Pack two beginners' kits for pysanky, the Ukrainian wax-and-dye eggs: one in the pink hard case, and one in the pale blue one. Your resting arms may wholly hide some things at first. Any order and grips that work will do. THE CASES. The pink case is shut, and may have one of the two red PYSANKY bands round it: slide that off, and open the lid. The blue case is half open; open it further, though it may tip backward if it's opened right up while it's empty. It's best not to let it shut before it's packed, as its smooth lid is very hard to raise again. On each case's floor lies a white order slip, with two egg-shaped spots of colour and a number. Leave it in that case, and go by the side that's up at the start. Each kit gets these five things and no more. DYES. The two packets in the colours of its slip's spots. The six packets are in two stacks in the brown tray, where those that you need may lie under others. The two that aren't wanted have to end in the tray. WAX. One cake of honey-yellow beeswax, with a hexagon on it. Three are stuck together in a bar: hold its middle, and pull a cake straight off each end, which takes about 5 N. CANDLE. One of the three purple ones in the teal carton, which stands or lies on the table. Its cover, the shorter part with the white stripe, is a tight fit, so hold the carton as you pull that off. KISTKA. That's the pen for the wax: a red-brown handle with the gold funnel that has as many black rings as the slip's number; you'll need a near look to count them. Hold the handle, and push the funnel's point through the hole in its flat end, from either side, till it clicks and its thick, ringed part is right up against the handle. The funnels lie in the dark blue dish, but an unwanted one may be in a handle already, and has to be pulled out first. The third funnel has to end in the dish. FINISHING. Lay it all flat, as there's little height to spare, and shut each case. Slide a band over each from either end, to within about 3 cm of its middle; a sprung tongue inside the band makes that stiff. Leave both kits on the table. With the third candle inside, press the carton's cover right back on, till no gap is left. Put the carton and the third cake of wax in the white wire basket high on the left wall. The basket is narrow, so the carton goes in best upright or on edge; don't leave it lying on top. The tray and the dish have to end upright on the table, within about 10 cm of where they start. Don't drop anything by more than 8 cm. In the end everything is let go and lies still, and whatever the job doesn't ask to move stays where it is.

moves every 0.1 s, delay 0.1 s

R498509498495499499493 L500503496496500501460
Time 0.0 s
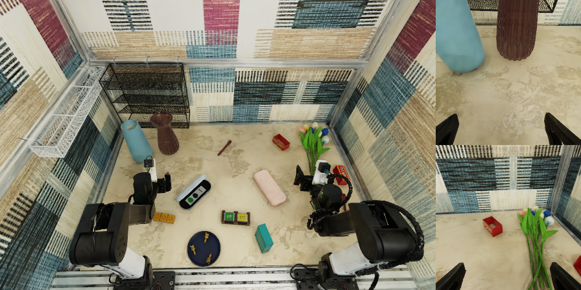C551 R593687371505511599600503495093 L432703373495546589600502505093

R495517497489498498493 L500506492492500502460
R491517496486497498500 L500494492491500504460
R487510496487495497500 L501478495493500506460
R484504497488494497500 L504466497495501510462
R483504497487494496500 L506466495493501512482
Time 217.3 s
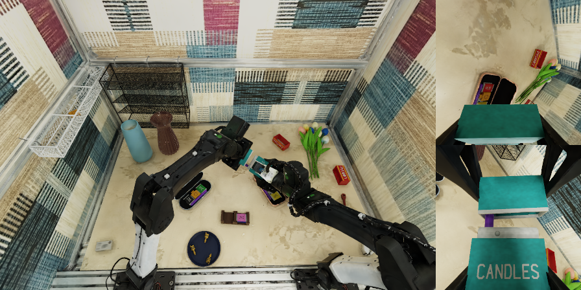C551 R540680366454542578555444563070 L524674375540582541551443565069

R498500499 L525516483495507498500
L523516484495506499500
L522516485495506498500
L521516485495506498500
L519515486495506498500
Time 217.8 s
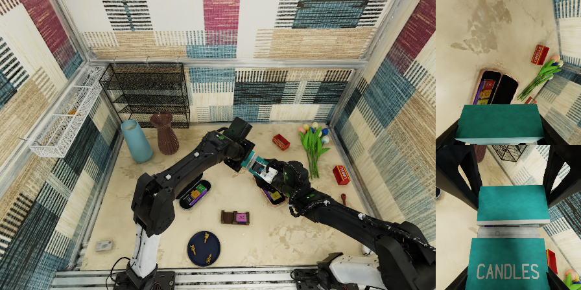C551 R540680366453542578554445563070 L526675373541582540552443564069

L517515487495507498500
L514515489495506498500
L512514490495506498500
L510513492495506498500
L510513492495506498500
L509512493495505498500
L508512494495505498500
L508512494495505498500
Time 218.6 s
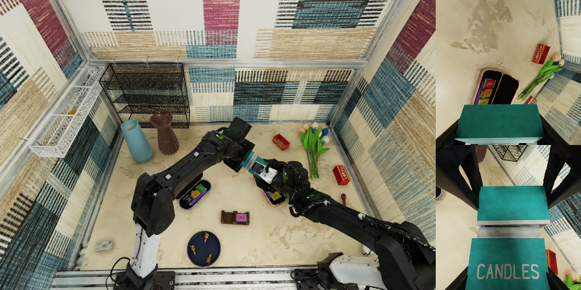C551 R540680365453543577554445563070 L525675373542582539552443564069

L508512494496504499500
L508511495496504499500
L508511495496504499500
L509511495496504499500
L509511495496504499500
L508511495497504499500
L508510495497503499500
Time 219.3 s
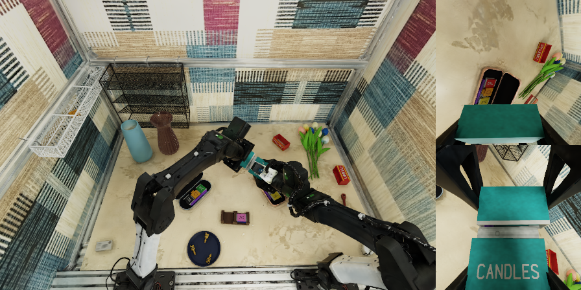C551 R540680365453543577554445564070 L526676373543583537553444564069

R500497502 L507507496498502499500
R500496502 L506505496
R499495502 L505504497
R499494502503500502500 L504503497
R499494502503500502500 L504503497
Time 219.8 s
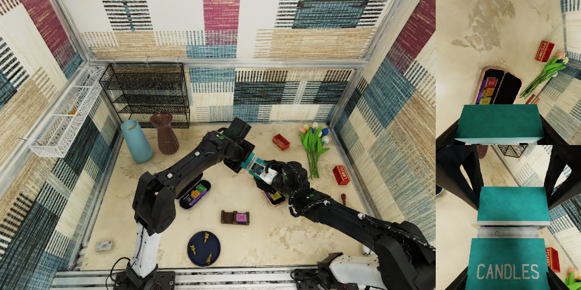C551 R540681365454545577554445564070 L526677373543583536553445564069

R499494502503500502500 L504503497
R498494502503500502500 L504503496
R498494501503500502500 L503503496
R498494501503500502500 L503502496
R497493501502500502500 L502502496
R497493501 L502501496
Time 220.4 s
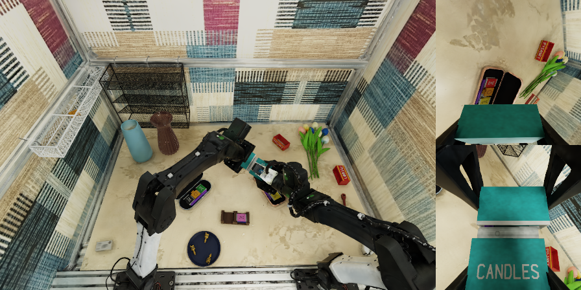C551 R540682365455545577554445564070 L527677373544583536553444564069

R497493501 L502501496
R497493501 L499501499500499501500
R497493501 L496500501500496501500
R497493501 L491499502502493502500
R497493501 L487497503503490503500
R496493501 L486497502503491504500
R496491501502498502500 L483492503504490504500
R498495500 L479487507506489505500
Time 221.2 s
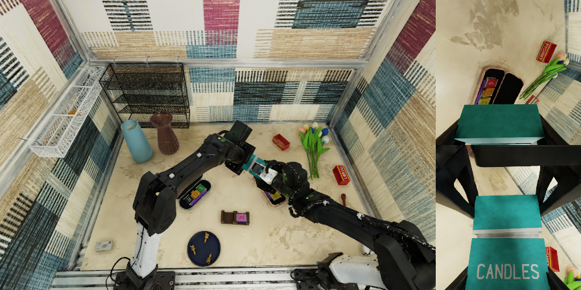C551 R540682365455544578555445563070 L528679372544583536551445566069

R499495500 L473487510507487506500
R499495501 L472486511507487506500
R500495501 L470485512508486507500
R501496502 L470485512508487507500
R502497502 L471486513508487507500
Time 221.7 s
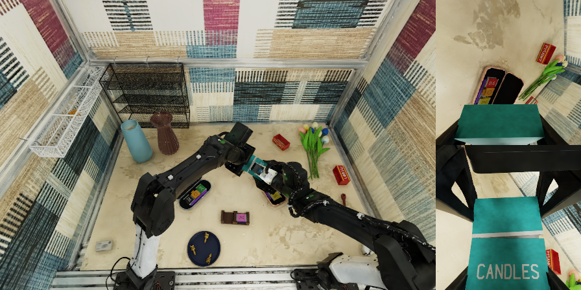C551 R539681365453543577554446564070 L527679371542583538549445567069

R503498502 L472487512507488506500
R503499501 L473488512507489506500
R503499501 L474488512506489506500
R503499501 L474488512506490507500
R503499501 L474489512506490507500
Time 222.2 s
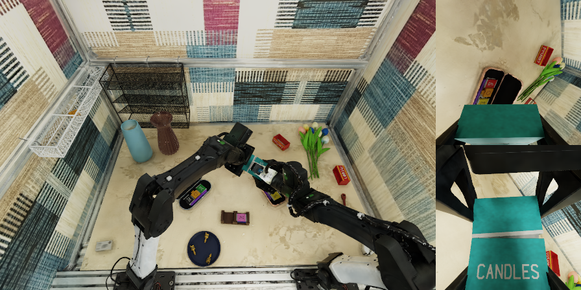C551 R539680365452543577553445564070 L526678371541582539547444568069

R503500501 L475490512506491507500
R503502500 L476492511505492507500
R503506499 L480496509504493507500
R504509498498502499500 L482500509503494507500
R504510498498502498500 L485501508503495506500
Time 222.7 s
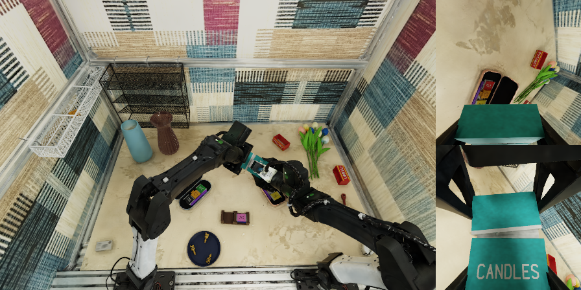C551 R538678366451540578554444563070 L523675372537582544545443568069

R503510497498501498500 L493499507503497502500
R501511496497499498500 L500497505
R501511496497499498500 L504497503
R500511495497499498500 L505496502501501498500
R500511495497499498500 L505497502
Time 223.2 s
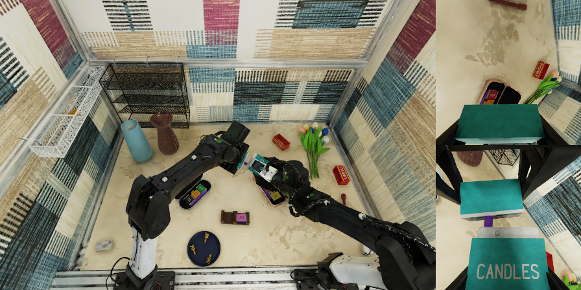C551 R539678366453540579556444561070 L519676373531583546545444570069

R500509497497499499500 L505497502
R500505498 L505497502
R499503499 L504497501
R498502499 L504498500
L503499500
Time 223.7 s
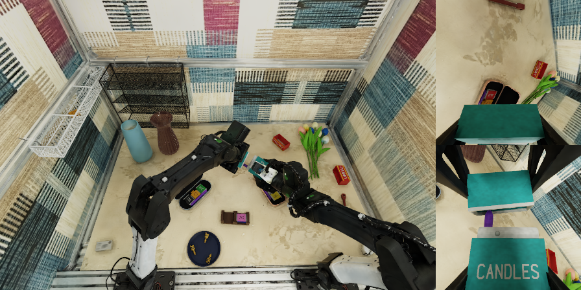C551 R540680365454542578555445563070 L520676374532582547545443569069

L502500500
hold
hold
hold
hold
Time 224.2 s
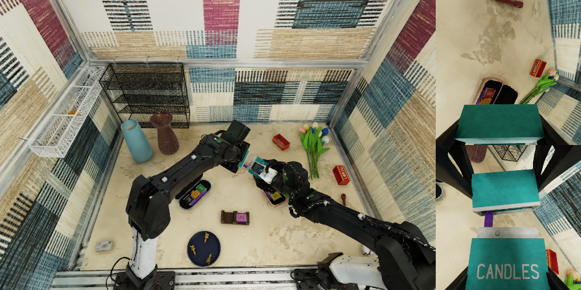C551 R539680365453543577555445563070 L520675374533582547545443569069

L502502498
L503502496500501500500
L505503494500502500500
L506503493
L507505491499503501500
L508506489499503501500
L508506490499503501500
L509507489498503502500
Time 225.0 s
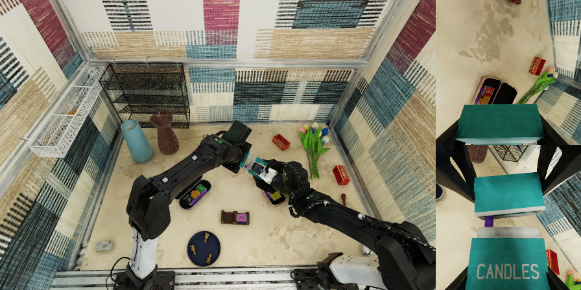C551 R539680365453543577555445564070 L522675373534581547545442568069

L509507490498503502500
L509507490498503501500
L509508490498504501500
L509508490498504501500
L509508492498503501500
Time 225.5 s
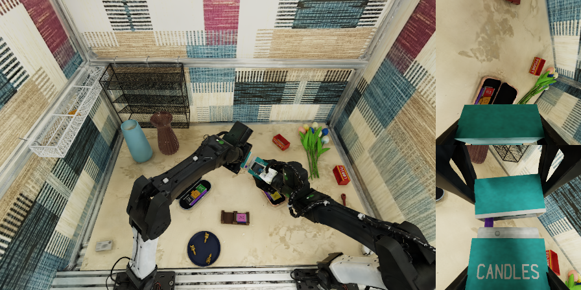C551 R539680365452543577555446564070 L522674373533581548546442567069

L510508493498503501500
L511509495498503500500
L512509496498503500500
L514510496497505499500
L516510496496507499500
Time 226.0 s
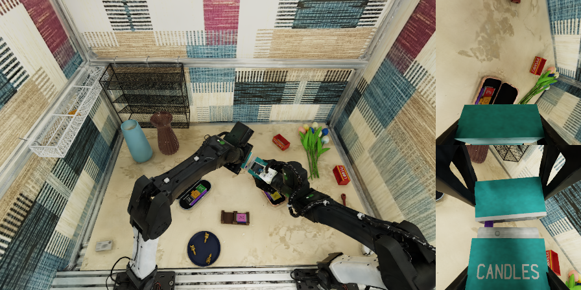C551 R539680365453543577554446564070 L523675373533581548546442567069

L515510496494511497500
L513511495492513497500
L511511495491513496500
R498499499 L510510496490513495500
R498499498 L511511493492510496500
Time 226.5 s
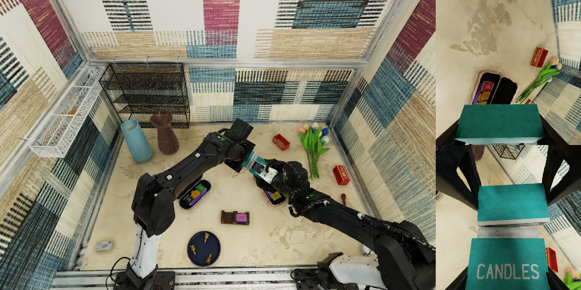C551 R540680366455543578555445562070 L526675374541582541550443565069

R498499498 L513511490494508497500
R498499498 L515511487495505499500
R498499498 L517512484496505499500
R498499498 L518512483495505499500
R498499498 L519513481495505499500
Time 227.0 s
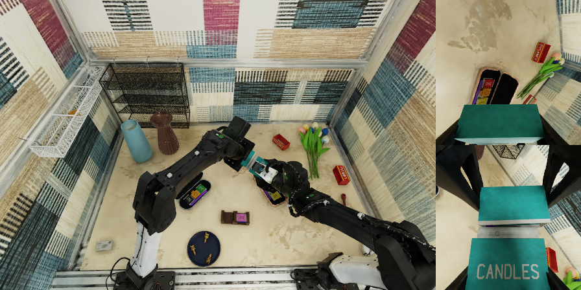C551 R540680366455543578555445562070 L526676374544582537552443564069

R498499499 L519512482495505499500
R498498499 L519512482495505499500
R498498499 L517512483495505498500
R498498499 L514511484494506498500
R498498499 L512511486494506498500
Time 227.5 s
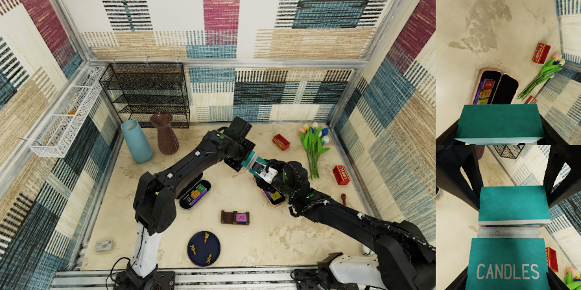C551 R540681366455543578555445563070 L526676374542582538552444564069

R498498499 L510510487494506498500
R499498499 L508509489494505498500
R499498500 L508509489495505497500
R499498500 L507508491495504497500
R500498500 L506508492495504498500
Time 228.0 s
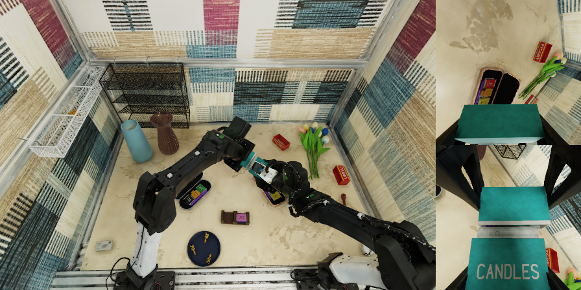C551 R540681366454544577555445563070 L526676373543583536553444563069

R500498500 L506508492495503498500
R500498500 L506507492496503498500
R500498500 L506508492496503498500
R500498500 L506508492496503498500
R500498500 L506508492496503498500
L506508492496503499500
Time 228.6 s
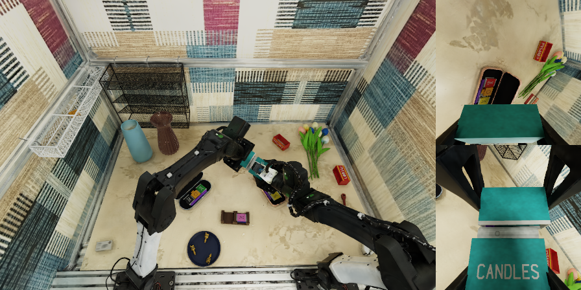C551 R540681365454543577555446564070 L526676373544583535553444564069

L506508492496503499500
L506507493497503499500
L506507493497502499500
R500498501 L505506493497502499500
R499496502 L505504494498502499500
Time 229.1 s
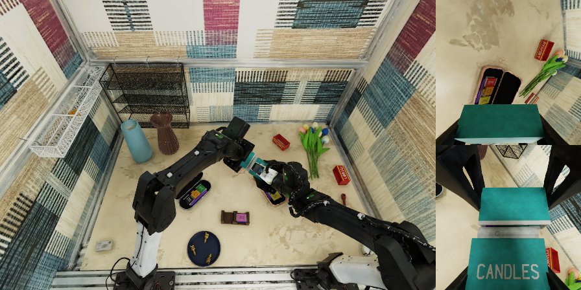C551 R540681365454544577554446564070 L526677373545583534553445564069

R499495502 L504503495
R499495502 L504502495
R499494503 L504502495
R499494503 L504502495
R499494503 L501501497499499500500
